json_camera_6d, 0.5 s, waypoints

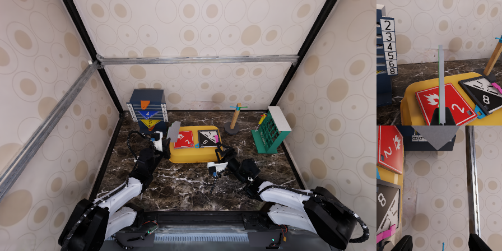R 150 114 782, -54 -64 54, -1 -64 -77, 55. L -105 76 807, 40 -64 66, 91 18 -38, 5. Camera 879, -1 -64 -77
{"right": {"position": [0.150, 0.114, 0.782], "rotation": [-0.839, 0.427, -0.338, -0.012, -0.636, -0.772], "gripper": 0.055}, "left": {"position": [-0.105, 0.076, 0.807], "rotation": [-0.124, -0.751, -0.649, 0.907, 0.179, -0.381], "gripper": 0.005}}

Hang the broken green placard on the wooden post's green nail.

{"right": {"position": [0.150, 0.114, 0.782], "rotation": [-0.839, 0.428, -0.337, -0.014, -0.634, -0.773], "gripper": 0.056}, "left": {"position": [-0.023, 0.068, 0.800], "rotation": [-0.695, -0.719, 0.006, 0.375, -0.370, -0.850], "gripper": 0.000}}
